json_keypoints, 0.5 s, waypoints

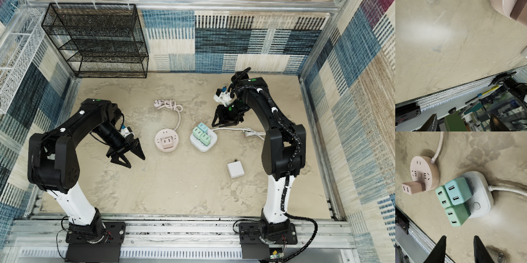R 380 -131 131, -6 52 -85, 26 -82 -51, 29. L 232 174 118, -42 -54 -73, 31 -84 45, 60. Camera -94 -49 938, 48 0 -88, 0 -100 1
{"right": {"points": [387.6, -192.6, 233.2, 374.0, -110.4, 143.4, 386.7, -150.7, 118.1]}, "left": {"points": [282.5, 239.6, 204.6, 244.3, 141.0, 135.2, 219.4, 207.7, 99.8]}}

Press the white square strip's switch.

{"right": {"points": [386.2, -193.7, 233.3, 372.4, -111.5, 143.4, 385.4, -152.5, 117.9]}, "left": {"points": [282.4, 239.5, 204.7, 244.1, 141.0, 135.2, 219.2, 207.9, 99.9]}}
